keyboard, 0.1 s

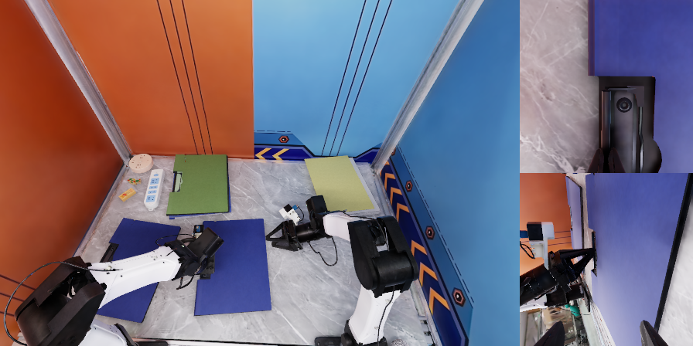R 51 762 358, -92 38 -8, 37 93 3, 55. L -187 817 304, -6 93 36, 100 4 7, 6. Camera 835, 1 76 65, 100 -1 0

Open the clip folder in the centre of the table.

R> d1 f2 L> x5
